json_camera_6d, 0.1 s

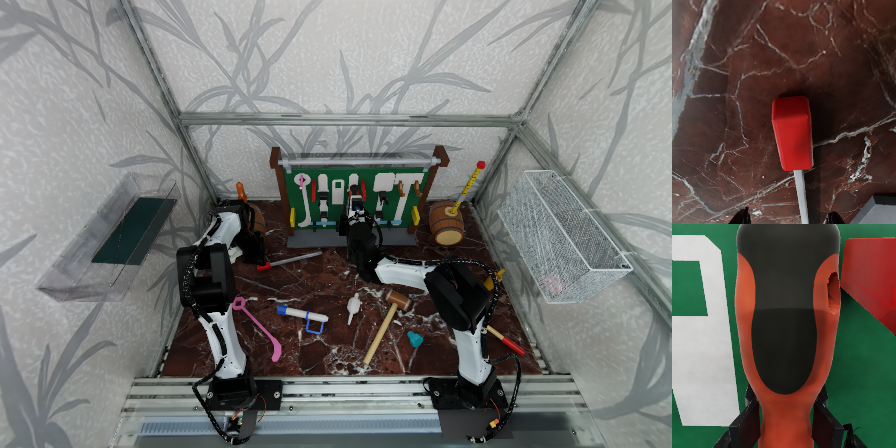R 58 -51 896, -3 -77 63, 100 -1 2, 50. L -255 121 952, 23 58 78, -18 -77 62, 34. Camera 883, 1 -64 -77
{"right": {"position": [0.058, -0.051, 0.896], "rotation": [0.011, -0.634, -0.773, 1.000, -0.012, 0.024], "gripper": 0.050}, "left": {"position": [-0.255, 0.121, 0.952], "rotation": [-0.956, 0.282, 0.073, -0.179, -0.768, 0.615], "gripper": 0.034}}

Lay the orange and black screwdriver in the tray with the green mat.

{"right": {"position": [0.056, -0.052, 0.899], "rotation": [0.013, -0.631, -0.776, 1.000, -0.014, 0.028], "gripper": 0.051}, "left": {"position": [-0.255, 0.121, 0.952], "rotation": [-0.956, 0.283, 0.073, -0.179, -0.767, 0.616], "gripper": 0.035}}
